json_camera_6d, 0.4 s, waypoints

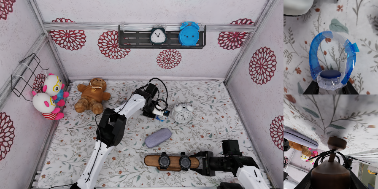R 240 321 786, -76 21 61, -5 92 -38, 51. L 82 120 1027, 39 47 79, -39 86 -33, 35. Camera 882, 1 -64 -76
{"right": {"position": [0.240, 0.321, 0.786], "rotation": [0.648, 0.319, 0.691, -0.049, 0.923, -0.381], "gripper": 0.051}, "left": {"position": [0.082, 0.120, 1.027], "rotation": [0.836, 0.183, -0.518, -0.391, 0.861, -0.326], "gripper": 0.035}}

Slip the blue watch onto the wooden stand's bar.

{"right": {"position": [0.240, 0.321, 0.786], "rotation": [0.648, 0.319, 0.692, -0.051, 0.924, -0.379], "gripper": 0.046}, "left": {"position": [0.084, 0.117, 1.023], "rotation": [0.831, 0.181, -0.525, -0.390, 0.863, -0.320], "gripper": 0.031}}
